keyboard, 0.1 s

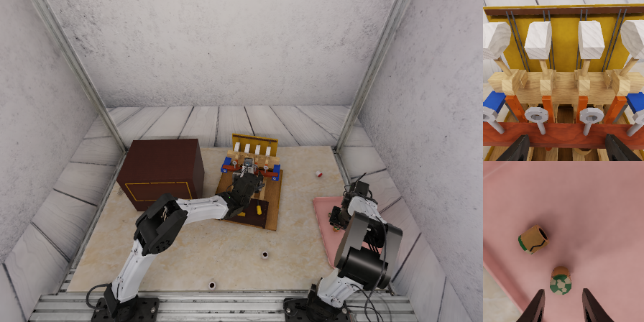R 378 831 406, 11 98 19, 89 -1 -46, 38. L 29 743 601, 18 29 94, 98 0 -18, 72. Camera 881, -1 74 67, 100 1 0

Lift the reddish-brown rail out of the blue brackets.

R> a2 r14 w2 i1 l1
